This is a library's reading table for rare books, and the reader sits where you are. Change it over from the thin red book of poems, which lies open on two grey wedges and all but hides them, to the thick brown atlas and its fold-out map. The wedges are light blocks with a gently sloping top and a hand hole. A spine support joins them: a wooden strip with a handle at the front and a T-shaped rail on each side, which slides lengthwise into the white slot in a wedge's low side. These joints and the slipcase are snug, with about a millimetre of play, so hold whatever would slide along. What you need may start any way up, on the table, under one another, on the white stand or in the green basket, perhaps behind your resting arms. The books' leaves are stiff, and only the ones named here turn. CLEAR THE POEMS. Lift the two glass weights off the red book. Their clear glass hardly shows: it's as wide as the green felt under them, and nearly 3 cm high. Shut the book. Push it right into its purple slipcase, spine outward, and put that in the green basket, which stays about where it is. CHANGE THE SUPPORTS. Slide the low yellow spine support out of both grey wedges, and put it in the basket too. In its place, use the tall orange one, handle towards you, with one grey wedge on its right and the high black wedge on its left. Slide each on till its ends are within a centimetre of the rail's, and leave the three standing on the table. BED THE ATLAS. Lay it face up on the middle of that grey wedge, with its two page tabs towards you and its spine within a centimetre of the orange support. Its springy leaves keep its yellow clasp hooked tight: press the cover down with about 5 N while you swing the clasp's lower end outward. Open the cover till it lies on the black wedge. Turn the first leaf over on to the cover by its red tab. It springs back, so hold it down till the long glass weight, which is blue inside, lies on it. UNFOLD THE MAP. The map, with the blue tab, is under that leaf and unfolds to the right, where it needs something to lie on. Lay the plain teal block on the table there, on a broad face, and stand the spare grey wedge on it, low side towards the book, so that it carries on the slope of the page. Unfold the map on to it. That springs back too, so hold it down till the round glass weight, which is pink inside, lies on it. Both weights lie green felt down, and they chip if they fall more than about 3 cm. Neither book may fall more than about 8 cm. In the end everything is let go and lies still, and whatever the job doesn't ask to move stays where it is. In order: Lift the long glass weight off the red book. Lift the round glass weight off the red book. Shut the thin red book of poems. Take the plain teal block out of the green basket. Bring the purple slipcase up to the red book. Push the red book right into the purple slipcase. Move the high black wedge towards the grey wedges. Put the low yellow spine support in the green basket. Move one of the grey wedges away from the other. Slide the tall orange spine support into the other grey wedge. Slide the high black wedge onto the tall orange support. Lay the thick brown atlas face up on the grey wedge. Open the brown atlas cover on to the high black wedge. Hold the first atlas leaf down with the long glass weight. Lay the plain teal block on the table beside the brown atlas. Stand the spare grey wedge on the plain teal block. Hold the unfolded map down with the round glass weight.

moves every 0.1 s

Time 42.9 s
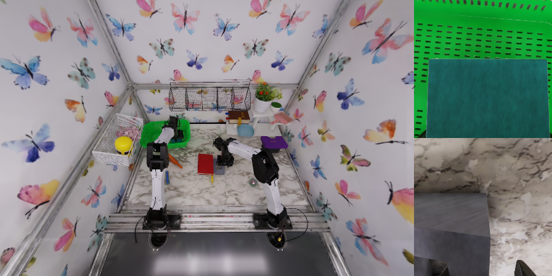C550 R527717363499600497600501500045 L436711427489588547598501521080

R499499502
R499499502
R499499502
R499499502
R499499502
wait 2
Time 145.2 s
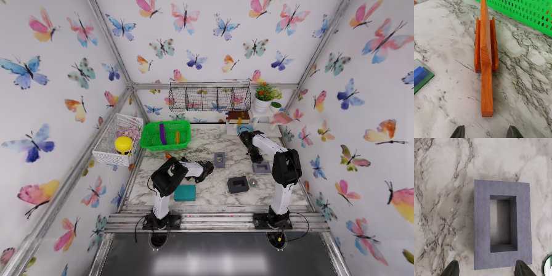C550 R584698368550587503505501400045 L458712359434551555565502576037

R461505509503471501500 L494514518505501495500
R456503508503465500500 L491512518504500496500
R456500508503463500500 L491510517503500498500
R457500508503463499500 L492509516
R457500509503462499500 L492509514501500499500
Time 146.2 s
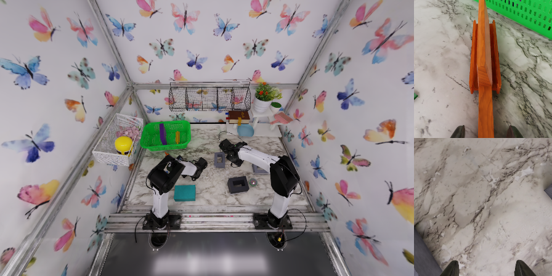C550 R546700368527587542582502442045 L451717365434551556565500576037

R450499507502461501500 L498508503499500500494
R450499506502461501500 L498508502499500500494
R456499505502465501500 L498508502499499499489
R460499504502469501500 L499508502500499499492
R472501502501476500500 L499508502500499499472
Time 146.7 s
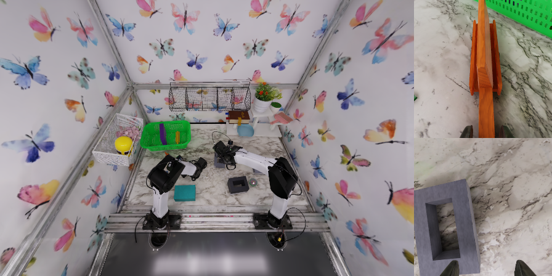C550 R530700367509587548598501480045 L450717365434551555565501576018

R481503500500481499500 L501506502500500499476
R488504501500488499500 L501503501500500499488
R492503502500492500500 L501503501500500499488
R494503503501495501500 L501503500500500499488
R494503503501496501500 L500503500
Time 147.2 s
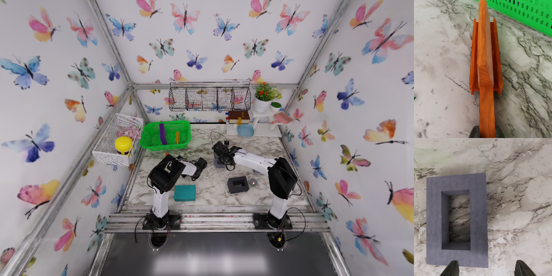C550 R528700366506588548600498491045 L450718365434551555565501576012

R494503503501497502500 L500503500
R495503503501498502500 L500503500
R495503503 L500503499
R497503502 L501503499
R499504501 L501503499
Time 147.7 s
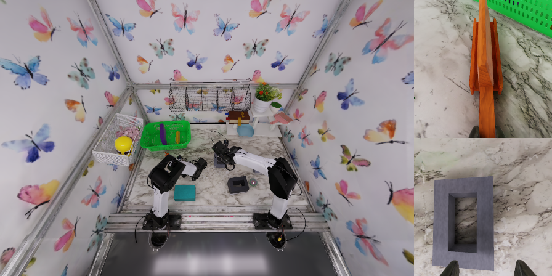C550 R526700367503587549600500493045 L450718366434550555565501576012

R500504500 L500503499
R501503499 L500503499
R501502500 L501503499
R501502500 L501503499
R501502500 L500503499
R501502500 L501503499
L501503499
L500503499
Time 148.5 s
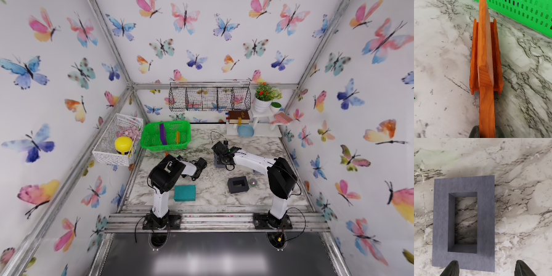C550 R526700367503587549600500494045 L450718366434550555565501576012

L500503499
L501503499
L501503499
R498507507501500501500 L501503499
R496514513502500503500 L500503499
R497519516502500503500 L501503499
R499520515501499503500 L501503499
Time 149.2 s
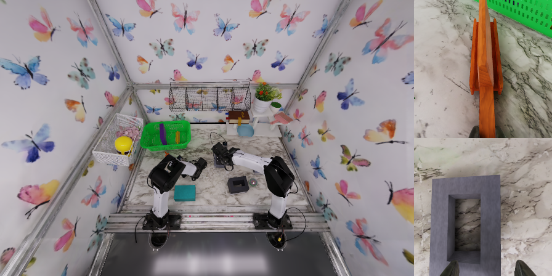C550 R525704369502587549600501494045 L450718366434550555565501576012

R500514515502500502500 L501503499
R499511514502500502500 L500503499
R497510514502499502500 L501503499
R498511513 L501503499
R499511512 L500503499
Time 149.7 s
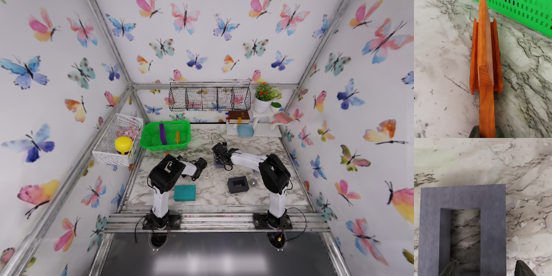C550 R526711373501587549600502494045 L450718366434550555565501576012

R500510511 L501503499
R500507509 L501503499
R500507508 L500503499
R501506508 L500503499
R501505506 L501503499
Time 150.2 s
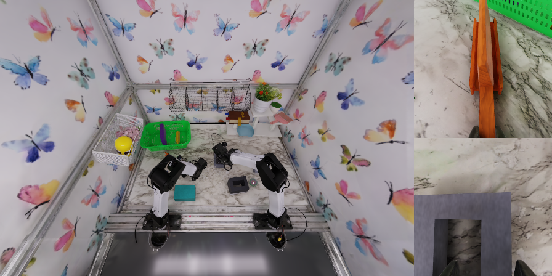C550 R525714375501587550600502494045 L450718366434550555565501576012

R502506505500500500500 L501503499
R503506503499500499500 L501503499
R502505503 L501503499
R502502503 L501503499
R501500503 L500503499
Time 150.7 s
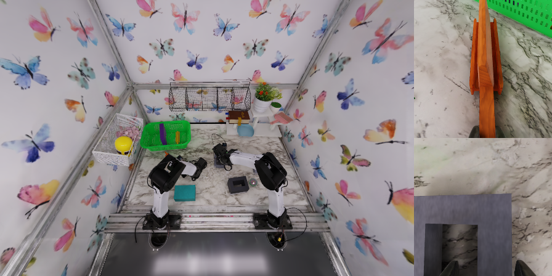C550 R526717375502587549600501494045 L450718366434550555565501576012

R501499503500500500493 L501503499
R501499503500500500493 L501503499
R501499503 L501503499
R501499502 L500503499
R500499502 L501503499
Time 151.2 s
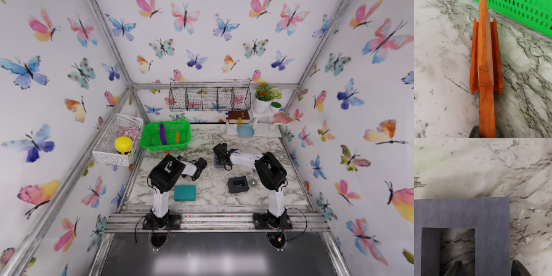C550 R527717376502587549600501494039 L450718366434550555565501576012

R499498502 L501503499
R499498501501500500493 L501503499
R499498501501500500493 L501503499
R500498501 L501503499
R500498501 L501503499
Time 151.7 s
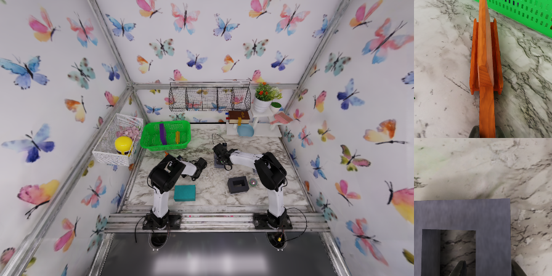C550 R527717376502587548600501494033 L450718366434550555565501576012

R499498501 L501503499
R500498501 L501503499
R500498501500501500467 L501503499
R500498501500501500467 L500503499
R500499500500501500480 L501503499
R501500499500501500480 L501503499
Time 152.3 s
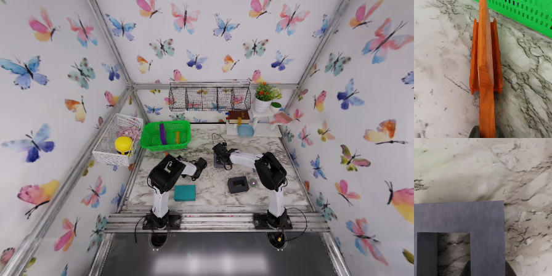C550 R526716376502587549600501495020 L450718366434550555565501576012

R501501499500501500480 L501503499
L501503499
L501503499
L501503499
L501503499
L501503499
L500503499
L501503499
L501503499
R502492499499499499490 L499491496496500501490
R502484498497499498490 L497478493493500503490
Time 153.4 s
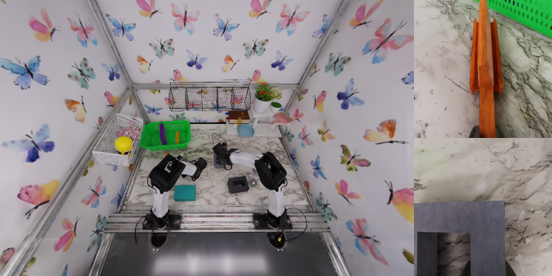C550 R527717376503588548600500494020 L450718366434551555565502576012

R496480507497497499490 L498466495495500502490
R489476519498496500490 L499455496
R485481529498495501490 L504453496502502499490
R485493531496493499490 L510457495504505499490
R487501528494493498490 L527469485504513499490
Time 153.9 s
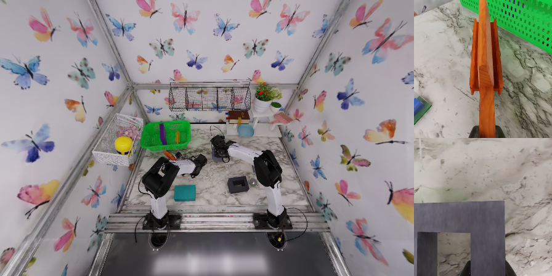C550 R523709385502587549600501495020 L450709365434553554565503576012

R486502525494492498490 L544478478505520499490
R487501521496493499490 L556484469504527500490
R489501517498494500490 L560485468504528499490
R493502509498495501490 L560484468505529498490
R495502504498496501490 L562484468505529497490
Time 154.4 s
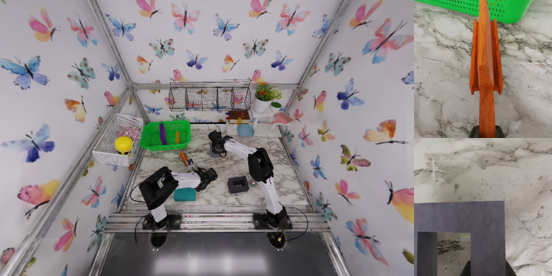C550 R519710394501588547600499499020 L474706352459553575589503546012

R496501501498496501490 L561485467504529497490
R496499501499496501490 L562484467504528497490
R496499502499497502490 L557484470504526497490
R496499502499497502490 L551485472504524497490
R496499502 L541488478504519496490
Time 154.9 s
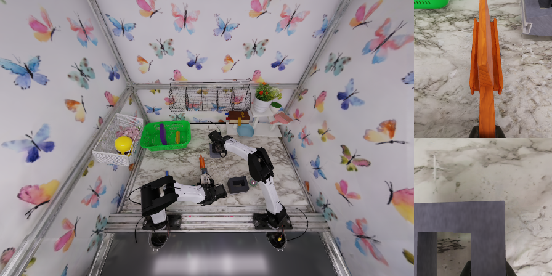C550 R519710394500589546600500501020 L496706338489552584599503512012

R497499502 L535491482504515495490
L523501489504509495490
L515512494504506496490
R500502500 L506519497503503499490
R499502502501500500490 L503519498502502500490
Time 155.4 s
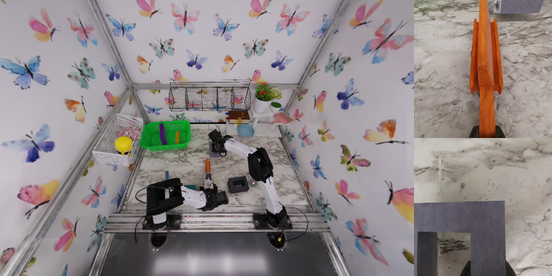C550 R518710394498589545600500502020 L501713335497552585600503502012

R499506496 L505509498502501498490
R499511491502501501490 L506502498502501497490
R500513486 L505499498502501498490
R501509485502501501490 L503500498502501499490
R496495489504501502490 L502498498
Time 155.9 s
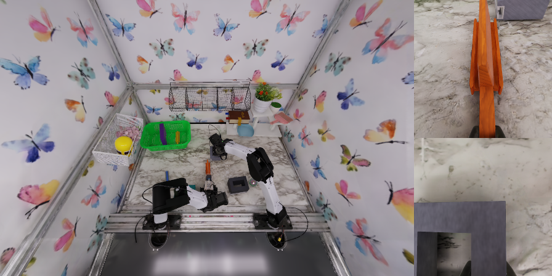C550 R520716392499590544600500502020 L501717335497552585600503501012

R497495487 L502496498
R498494484 L503494498
R499495482500500500490 L503494498
R499494484 L503494498
R500494487 L502494498
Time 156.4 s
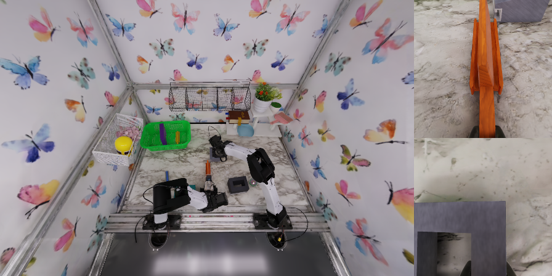C550 R519717390499589546600501501020 L501717335498552585600503501012

R500494489 L502494499
R500494489 L501494500
R500494489 L500495501
R500494489 L500495501
R501494491 L500495501
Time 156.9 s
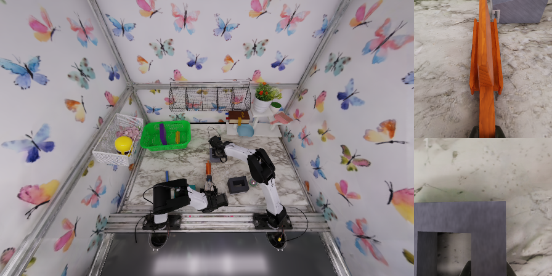C550 R519717387499589545600500502020 L501717334498552586600503500012

R501495495 L500495501
R501495499 L500496501
R501496502 L500498501
R500496503
R500496504
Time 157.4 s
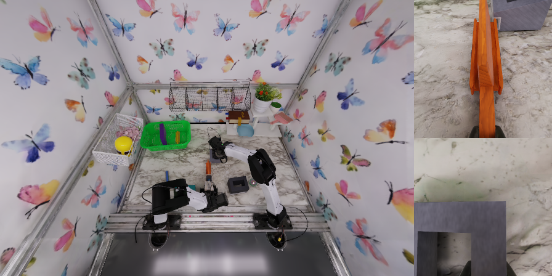C550 R519716386499590544600500502020 L502716334498551586600502501012

R500496504
R500497504
R500497503
R500498503
R500498503
R499499503
R499499502
R499499502
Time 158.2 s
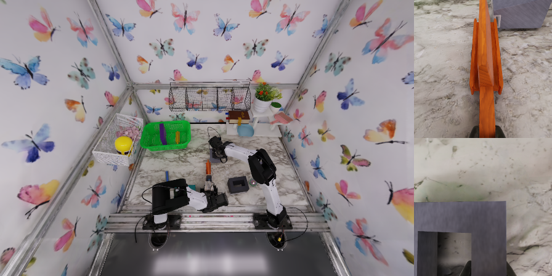C550 R519716386499589545600500502020 L502716334498551586600502501012

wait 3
R498500499
R497501498499499501490
R497501497
R495500496
R496500496
R496500497
R496500497
R496500496
R496500497
R496500496
R496500497
R496500497
R497500498
R499500498
